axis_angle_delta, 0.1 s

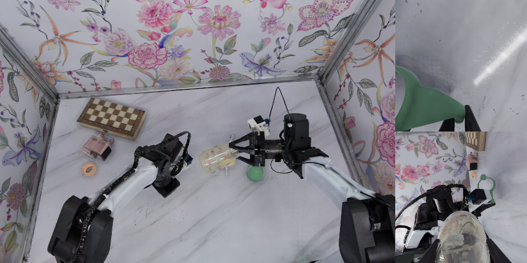R 365 -115 187, 16 97 -19, -13 -17 -98, 49. L 314 109 41, 1 -2 -100, -79 -61 0, 10. Camera 50 2 902, 47 -2 -88, -8 -100 -2

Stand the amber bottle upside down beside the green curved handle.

right position: -1.0 -0.1 1.3; rotation: 0.65 -0.63 0.42 2.5; gripper: 4.3
left position: 0.0 0.3 -1.3; rotation: 0.97 -0.02 0.24 2.2; gripper: 0.4
